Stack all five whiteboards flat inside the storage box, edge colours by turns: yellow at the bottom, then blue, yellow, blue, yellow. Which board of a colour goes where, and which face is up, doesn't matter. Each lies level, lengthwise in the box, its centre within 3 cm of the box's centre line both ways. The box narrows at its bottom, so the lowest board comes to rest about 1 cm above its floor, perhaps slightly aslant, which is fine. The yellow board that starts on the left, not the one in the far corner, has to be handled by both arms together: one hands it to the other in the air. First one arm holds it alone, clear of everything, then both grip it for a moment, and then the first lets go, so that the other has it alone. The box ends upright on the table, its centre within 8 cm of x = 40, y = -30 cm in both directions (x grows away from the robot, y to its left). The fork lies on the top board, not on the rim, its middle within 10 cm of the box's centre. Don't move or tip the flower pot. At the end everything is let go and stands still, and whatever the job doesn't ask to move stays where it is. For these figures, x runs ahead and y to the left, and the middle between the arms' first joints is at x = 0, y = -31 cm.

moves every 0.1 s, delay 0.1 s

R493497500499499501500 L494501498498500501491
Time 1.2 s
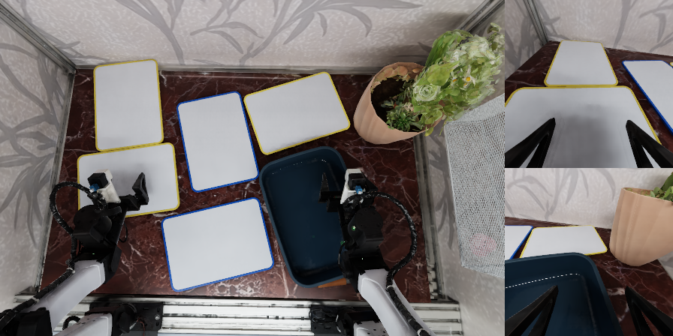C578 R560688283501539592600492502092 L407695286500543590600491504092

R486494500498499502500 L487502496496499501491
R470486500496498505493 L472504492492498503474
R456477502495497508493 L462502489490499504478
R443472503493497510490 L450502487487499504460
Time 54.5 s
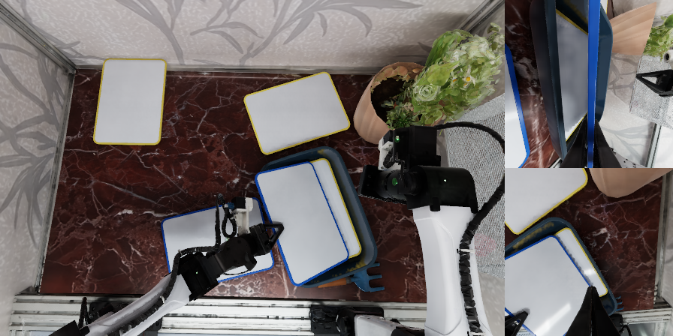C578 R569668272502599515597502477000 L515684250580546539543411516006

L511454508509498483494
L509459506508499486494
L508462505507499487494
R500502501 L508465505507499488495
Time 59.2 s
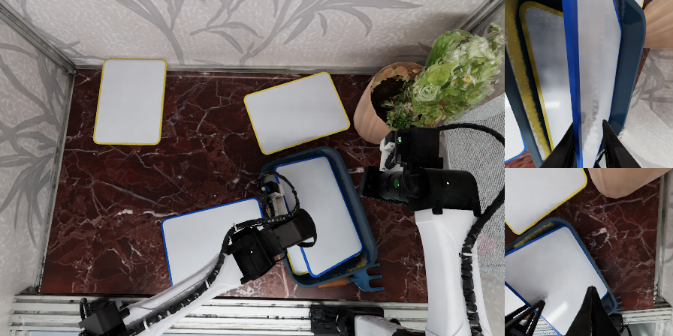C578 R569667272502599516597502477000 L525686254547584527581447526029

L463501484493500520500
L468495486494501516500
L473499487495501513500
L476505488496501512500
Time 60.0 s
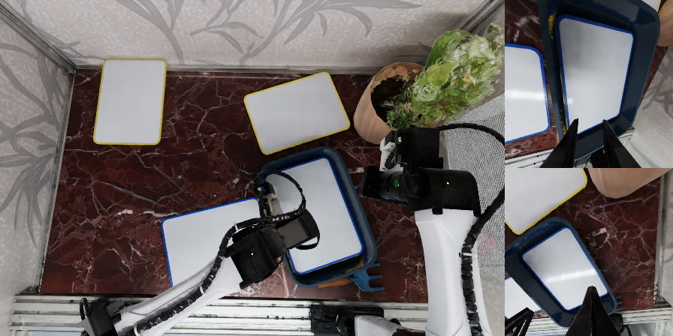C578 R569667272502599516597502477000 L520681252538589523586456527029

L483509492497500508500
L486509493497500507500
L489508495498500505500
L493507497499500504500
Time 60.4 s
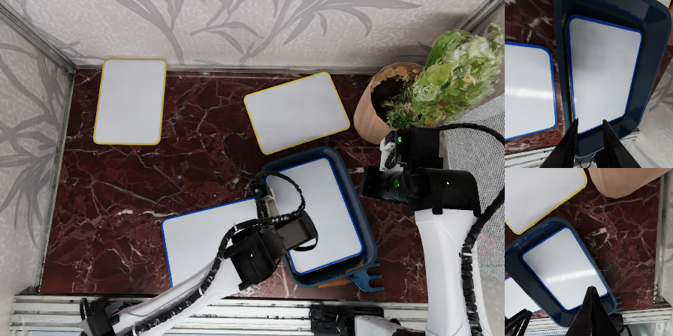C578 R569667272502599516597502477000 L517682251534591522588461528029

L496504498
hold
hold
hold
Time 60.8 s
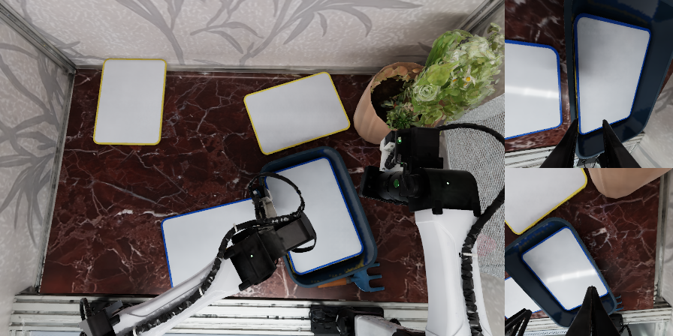C578 R569667272502599516597502477000 L516683250531593521589464528029

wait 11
L497500502501503501500
L493499503501506503500
L484498506503514507495
L476498508503520510495
R494500496500496500514 L465498511504528514492
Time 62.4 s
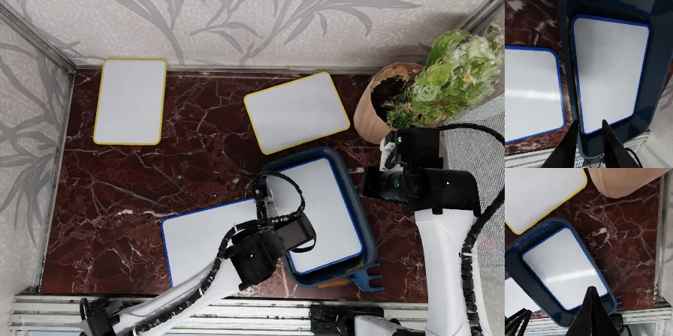C578 R569667272502599516597502477000 L515683250530593521592466520026

R488500492500492499506 L458497513504533516495
R474500482501482498506 L455498511503537516492
R461497475503473496500 L455501508502540516495
R448494467506465495508 L454507505500542516492
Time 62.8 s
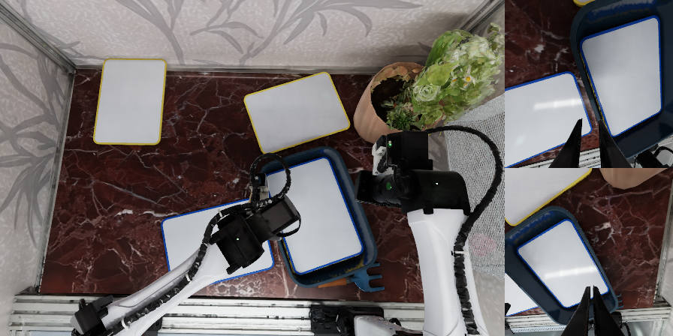C578 R565671268501599511599501484006 L504683257522596519597479491017

R444494464508460495506 L455511504498543516494
R443499463508458495510 L455514505497544515494
R443504464507458494507 L456515505496544513500
R443508466508458494510 L456518505494545512500
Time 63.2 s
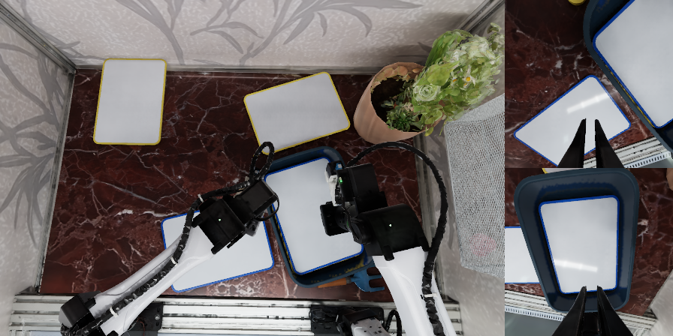C578 R545672255498599514597498525017 L491686261513598513589495454008

R443510466508458495506 L457519505493545510500
R444512467509458496510 L459522505492546508493
R443512468509459497507 L459528504491546507493
R441515468510459498510 L463530503490543505500
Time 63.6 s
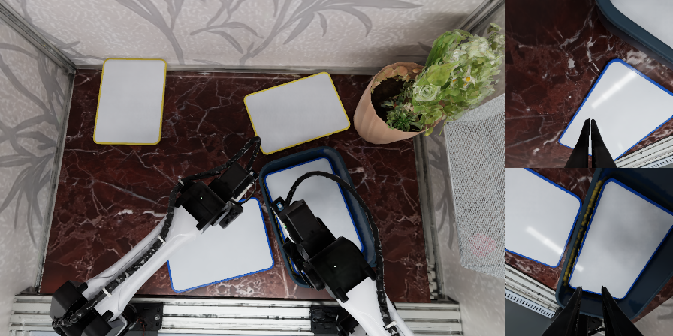C578 R526678242497599515575492565029 L478692266505600506564502423000

R440517468510460498506 L467531502490540504500
R440520469510460499507 L477528501490532502500
R439523470510460499500 L484527498490525501500
R438527470509460499500 L492521495492516500500
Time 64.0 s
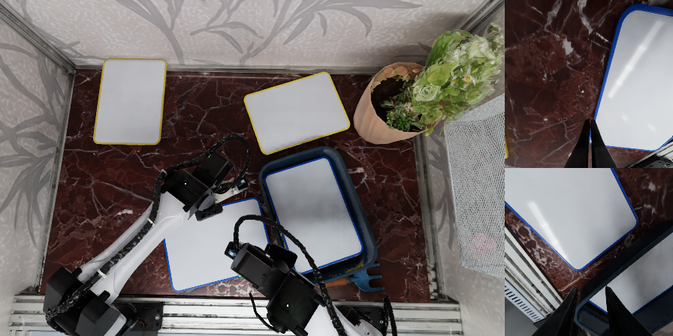C578 R505686227492598518535486593040 L468699269500600500531500405000

R437529470509460500500 L497516493493509499500
R440528473509463501500 L499512492493504499500
R445526475509466502500 L500511493493502499500
R456518483508473502500 L500511493493500499500
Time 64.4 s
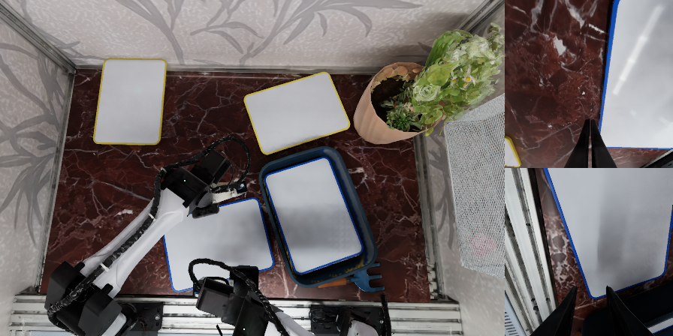C578 R487697216488598518496481598040 L467700269500600500523500403000

R465512489507479503500 L500510493493500499500
R476502497505487504500 L500509494494499499500
R482495501504493504500 L499505495496499500500
R487493502503496504500 L499502496
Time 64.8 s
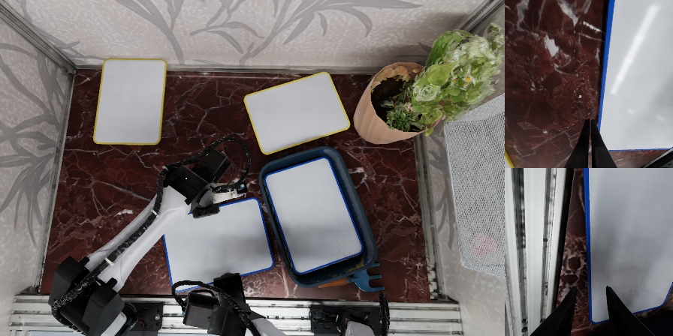C578 R481702213485597519482478596040 L467703268501600496522495403000

R490493502503497503500 L499500497
R491493501503497503500 L499500498
R491494501503497502500
R492494501502497502500
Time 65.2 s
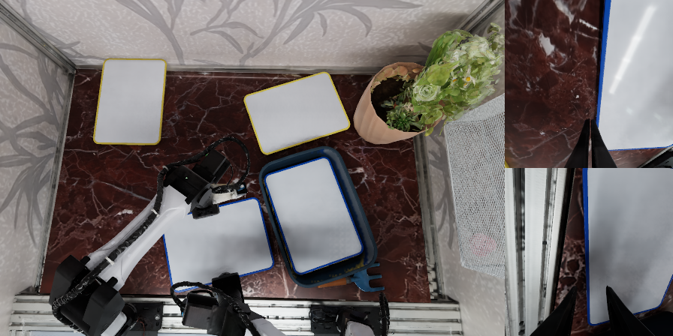C578 R480702213484597520481477595040 L467703267501600494523494403000

R494495501
R498498501
hold
hold
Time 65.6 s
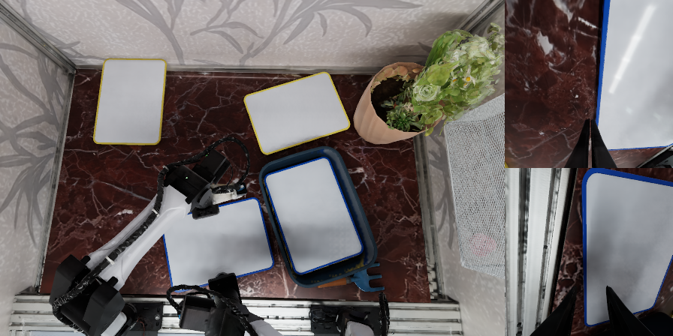C578 R478700213482596521479475595040 L467703267500600493523493403000

R500506501498500500500 L500505500
R500514502496501499500 L499513500
R500523501495501498500 L499522500
R502529500494501498500 L498528499
R505529499495500498500 L499527501
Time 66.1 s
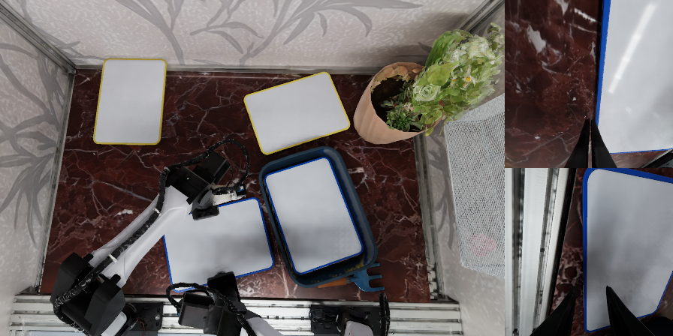C578 R477704213483596520478476595040 L466706266500600492523492403000

R507528498496500498500 L500524503501500499500
R506523499497500498500 L502518505
R505519500 L501514502
R504516504499502500500 L502512497500500500500
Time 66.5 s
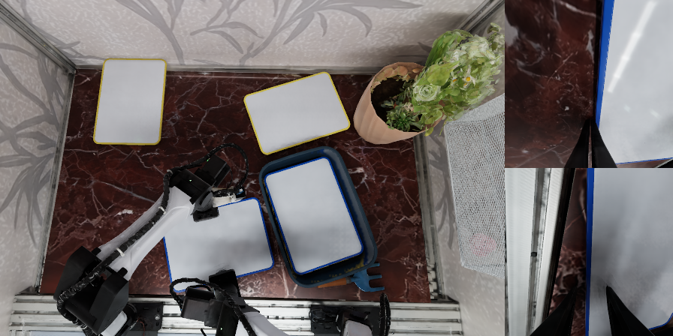C578 R478709213484597519477478595040 L466711265499600491523491403000

R502513508 L502511494499500500500
R502511510500503500500 L503509491
R501509511 L502508491498500500500
R500507513502503501500 L502507488
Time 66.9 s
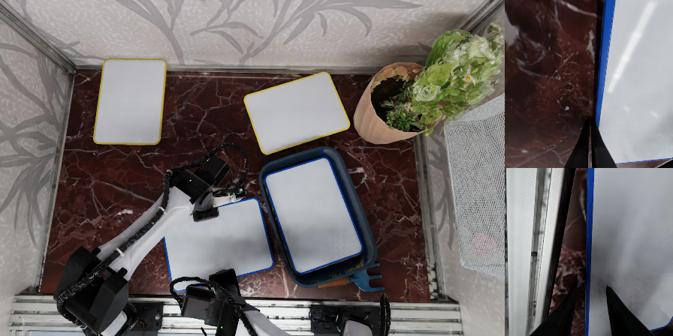C578 R478709214483597517477479595041 L466711265499600491524491403000

R500506514503503500500 L503506487497501500500
R500506515503503500500 L503505484496501500500
R501507513503503500500 L503505483496502500500
R502508511502502499500 L503505483496502500500
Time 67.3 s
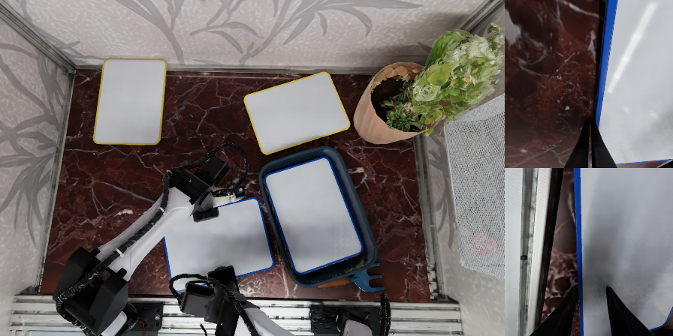C578 R477709216482596519479477595041 L466711265499600491525492403000

R503508508 L503505484496502500500
R504509507 L503505484496502500500
R504509507 L503505484496502500500
R500500500500500500500 L500500500500500500500
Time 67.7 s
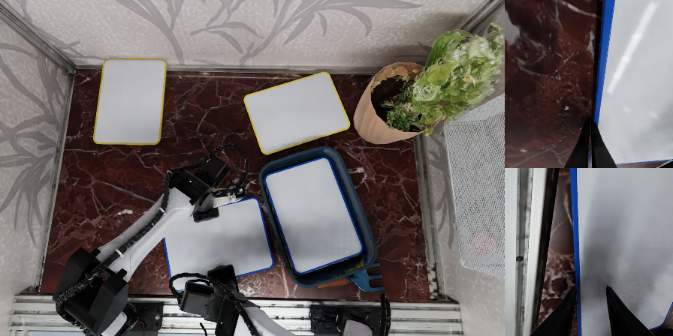C578 R476709217481596520479476595041 L466711265499600491525492403000

hold
hold
hold
R501500502
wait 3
R501502501 L500502497499500500500
R502504503500501499500 L500503494498501500500
R502506506501502498500 L499506488496501500500
R503508510502502497500 L498509481494502500500
R500507516504503499500 L498511474491503500500
R498505522506504500500 L497513468488503500500
R494497527509505503495 L497513464486503501500
R491489531513506505495 L497513461484503501500
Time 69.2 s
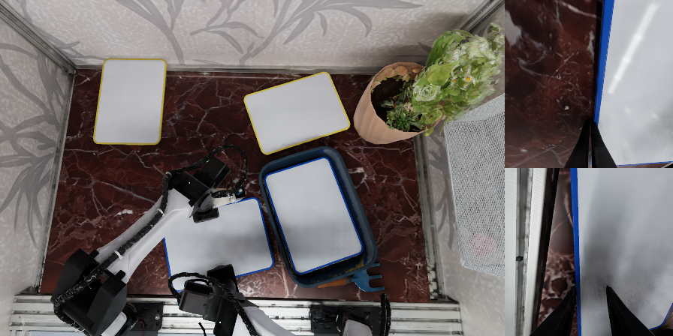C578 R476709217482597519478477595040 L466711265500600493525493403000

R489477532517507507494 L497513460483503501500
R487465535520507509500 L497513459483503501500
R486454535524507511495 L497513459483503501500
R484442535527507514500 L497513459483503501500
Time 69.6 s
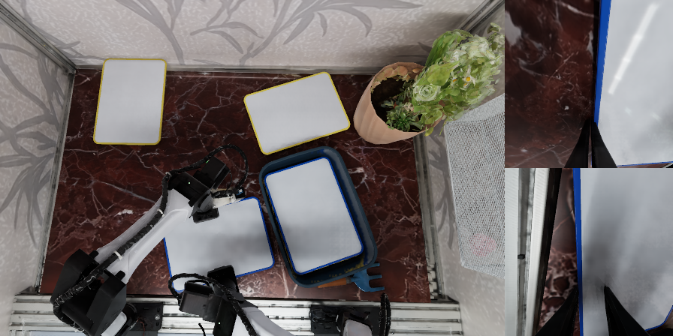C578 R477709216484597520477477594035 L466711265500600493524493403000

R484435534531507517500 L497513460484503501500
R486434535533507518500 L497513461484503501500
R490440534535506519500 L497512463485502501500
R496448531535506518500 L497512465485502501500
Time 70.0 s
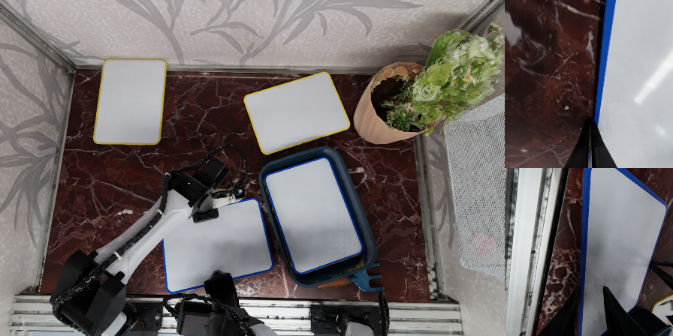C578 R475697216475591533477461589033 L466711265500600493524493403000

R498455528535505518500 L497511468486502501500
R499458525535503517500 L498511470488502501500
R499463523533502516500 L498510474489502501500
R499466521531501516500 L498510476490502501500
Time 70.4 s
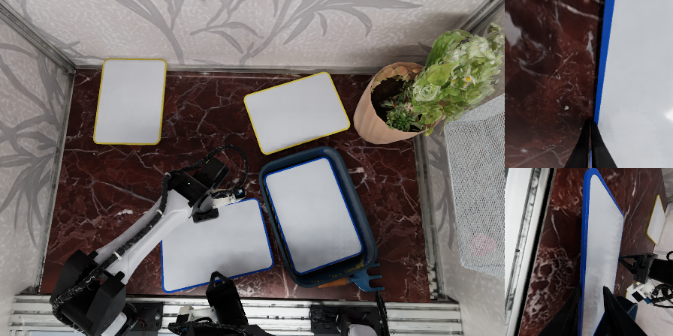C578 R475689217463576553480438576032 L466711265500600493524493403000

R498473520529501515500 L498509479491502501500
R496479516525499514500 L498509482492501501500
R494485513522498512491 L498509484493501501500
R493488511519498512491 L498508486494501501500
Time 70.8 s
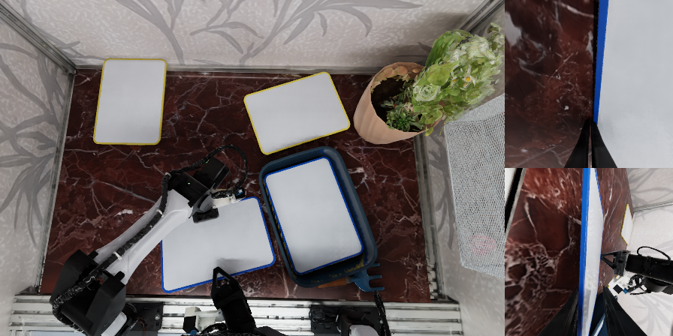C578 R477687222456559568482420558030 L466711265500600493524493403000

R492491508515498512484 L499508488495501501500
R492495505511499510489 L499507490496501500500
R493497501508499508489 L499504494497501500500
R495497498505500507494 L499500497498501500500
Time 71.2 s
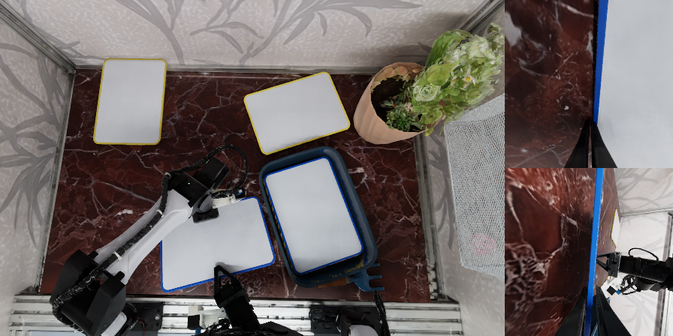C578 R476688223451548573484413546011 L466711265500600493524493403000

R494492496505500507492 L498492503499501500500
R494490493505500505494 L497483510
R493479489507500504500 L495473523500501500500
R492465487510500506500 L493466535
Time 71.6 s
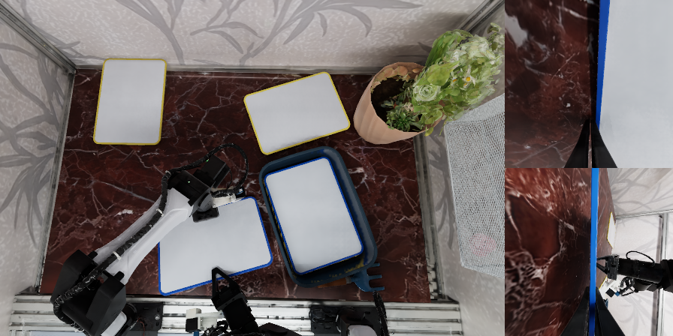C578 R474688222449543574486411543006 L466708266500600493524493403000

R500446489510501507500 L487467543
R508429492510503509496 L484472543
R524415498508505509496 L484481531498503502500
R535412501506505508496 L486488519497503502500
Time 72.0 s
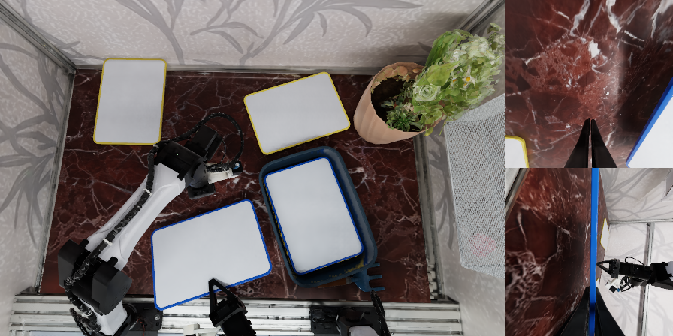C578 R474674216445536575487407535006 L464698284503600497526496403000

R546421507502506505496 L490493505496503502500
R553431510499506503496 L494496501497503502500
R557445519492508505496 L496497499499503501500
R560454526486510509496 L496498500
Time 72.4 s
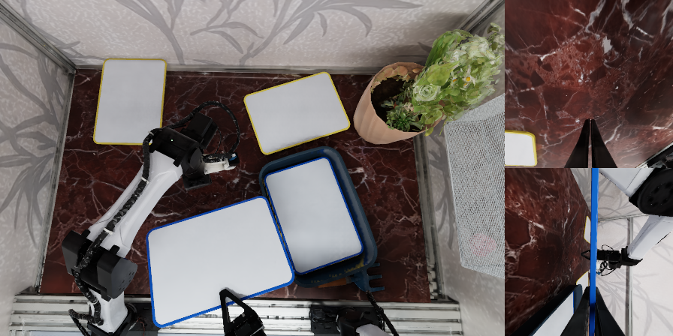C578 R485652217445533577494407535006 L462697285501600493524493403000

R562466534482511514496 L497498501
R560473534480509518496 L497498501
R553481529482506521496 L497498501
R544482524485503523496 L497498501
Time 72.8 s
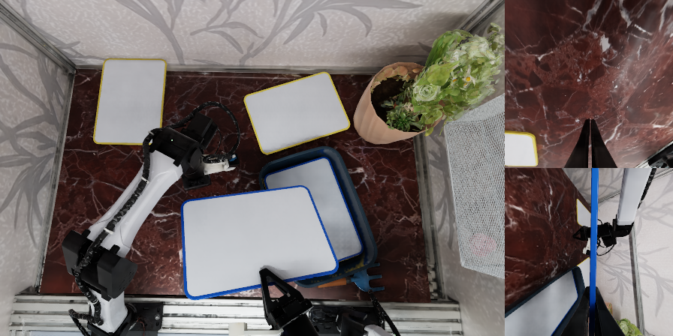C578 R510641232454539580514415550006 L462697285501600493522493403000

R533483518489499524496 L498498501
R525483516493496525496 L499498500
R519484514498494523496 L499498500
R515485512502492522496 L499498500
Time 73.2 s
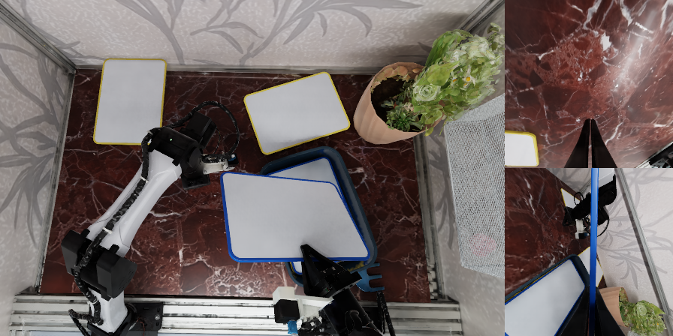C578 R525639241457540581534424556006 L462697285501600493522493403000

R512483514506491521496 L500498500
R512478516511490521496 L500498500
R515474519516490520496 L500497501
R517473521519489519496 L500497501
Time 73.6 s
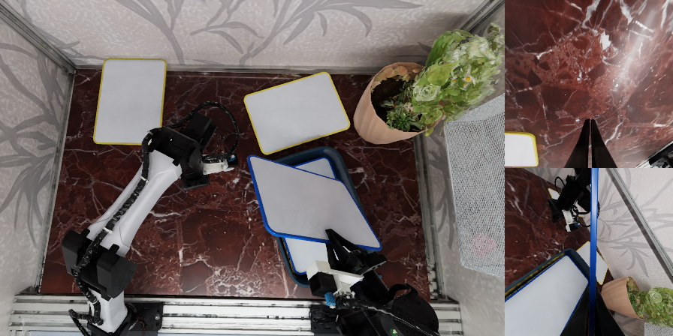C578 R539643249456537582552435556006 L462697285500600493522493403000

R517474521522488516496 L500497501
R517475522523488512496 L500497501
R509476516522488508496 L501497501
R504474511521488505496 L501497501
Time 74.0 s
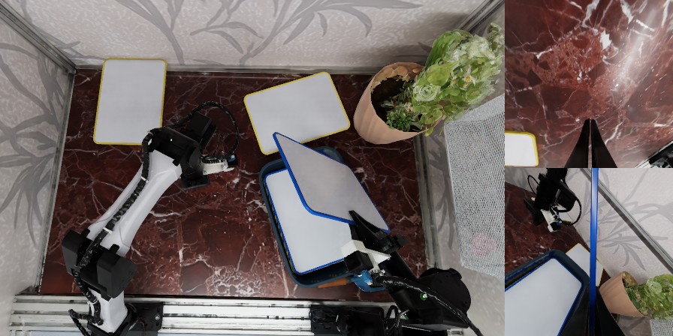C578 R551646258454524585562439550006 L462697285500600493522493403000

R496472503519489502496 L501498501
R492473498516491501496 L501498501
R491475495514493500496
R493479495511495500496
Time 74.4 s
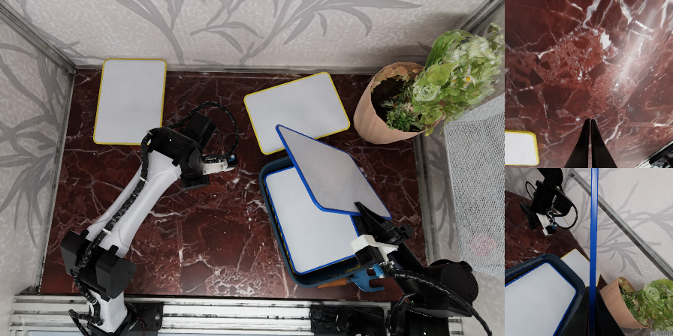C578 R551644260449516584560437549006 L462696285500600493522493403000

R494483495509496500496
R495484495508496500496
R496486496507497500496
R498490498506498500496
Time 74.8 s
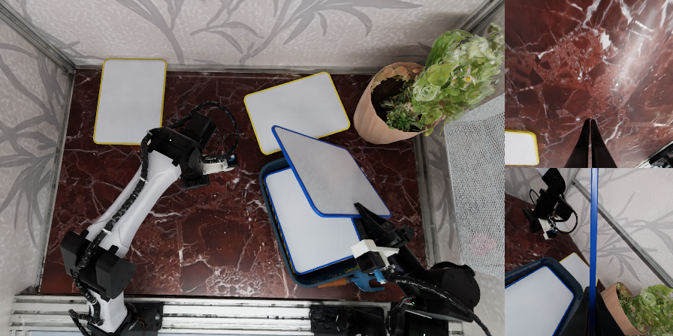C578 R550641259446512583559435548006 L462696285500600493522493403000

R499494500503499500496
R501498501
hold
hold
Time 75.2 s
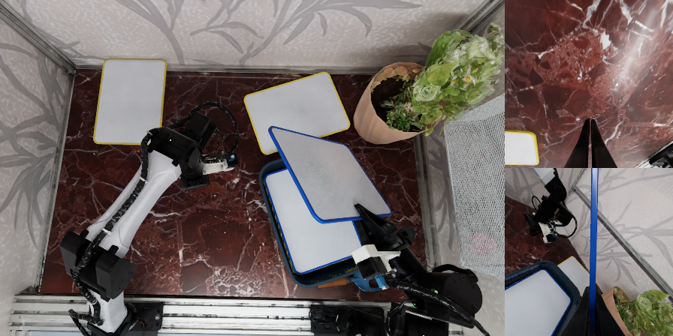C578 R549639259444508583558433546006 L462696285500600493522493403000

hold
hold
L505496497501496500514
L510492494502492501506
L519485487504482501507
